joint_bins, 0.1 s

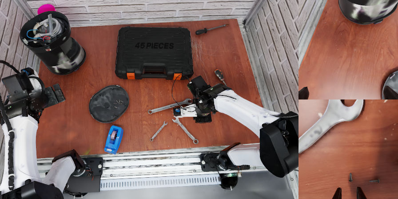R joints 26 84 44 -50 0 -65, 198 -212 39, -1 0 -100, 100 0 -1, 19. L joints 21 61 48 -42 1 0, 269 404 165, 53 18 -83, 34 -94 1, 94. Camera -21 19 856, 35 -2 -94, -4 -100 1

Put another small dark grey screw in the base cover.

128 130 126 131 128 128 52 128 128 128 128 128 128 255
